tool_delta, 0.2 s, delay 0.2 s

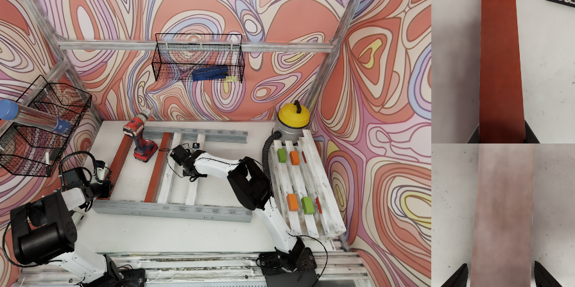R -77 844 530, 3 87 49, 100 -1 -4, 62. L -462 837 444, 4 77 64, 100 0 -6, 30. Camera 872, 1 77 63, 100 -1 0

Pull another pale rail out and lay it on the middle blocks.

R499501498500496501501 L493502503499498497470
